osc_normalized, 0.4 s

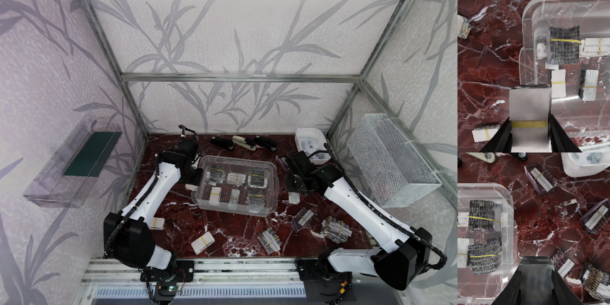R 278 -200 187, 46 -7 -88, -14 -99 0, 31. L 313 217 168, 31 -7 -95, -18 -98 1, 45. Camera -120 76 883, 63 -1 -77, -1 -100 1

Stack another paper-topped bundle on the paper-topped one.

[0.000, 0.000, 0.000, 0.000, 0.000, 0.000, 0.53, -0.005, -0.267, -0.096, -0.019, -0.024, 0.000, 1.00]
